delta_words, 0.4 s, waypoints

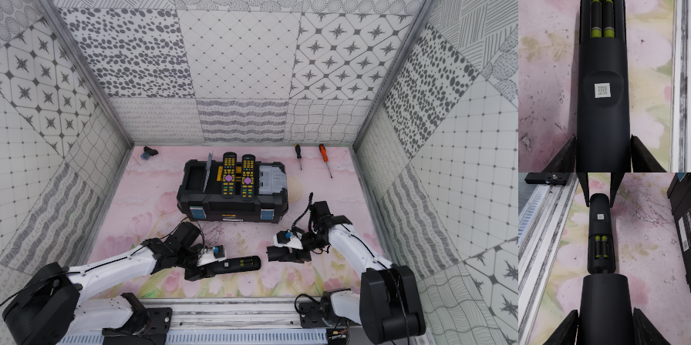R 92 793 267, -76 64 -8, -10 0 99, 49. L -147 853 230, 54 84 1, 14 -8 -99, 47. Camera 896, 2 80 60, 100 -2 0

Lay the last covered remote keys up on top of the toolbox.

R left 14 down 12 near 4 cw 2 tipleft 2 close 20 L right 44 down 13 away 22 tipaway 4 cw 4 tipright 3 close 17
